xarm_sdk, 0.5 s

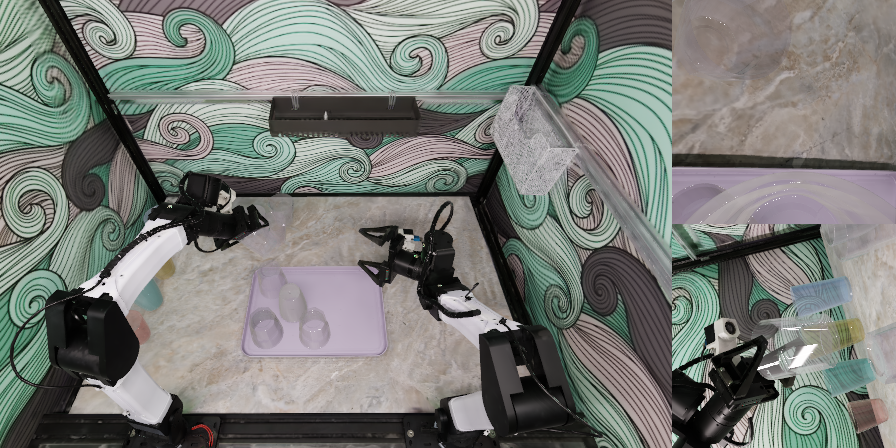R 355 -120 217, 50 85 -14, -26 -1 -97, 96. L 421 160 204, 49 -44 -76, 11 -83 55, 82. Camera -129 -58 877, 65 0 -76, 0 -100 -1
right.set_servo_cartesian([354.6, -120.3, 216.8, -98.2, 12.5, -32.2])
right.set_gripper_position(842)
left.set_servo_cartesian([420.9, 159.9, 204.2, 143.8, -20.6, 22.1])
left.set_gripper_position(718)

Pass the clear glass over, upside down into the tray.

right.set_servo_cartesian([354.5, -103.0, 216.2, -93.3, 4.6, -26.8])
right.set_gripper_position(850)
left.set_servo_cartesian([389.6, 96.5, 236.1, 122.5, -2.2, 32.7])
left.set_gripper_position(588)
